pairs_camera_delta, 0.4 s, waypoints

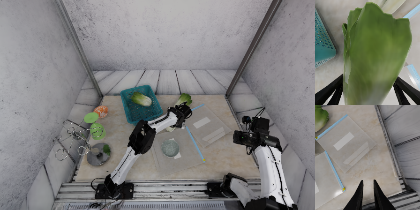R 451 183 757, 13 17 98, 97 17 -16, 24. L 111 130 975, -6 23 97, 98 22 1, 95. Camera 878, 0 -66 -75

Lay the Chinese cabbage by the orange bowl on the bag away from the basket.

R: position x=+2 y=-8 z=-1 rotation rx=+2.2 ry=+1.0 rz=+0.4 grip=+1 | L: grip=+1
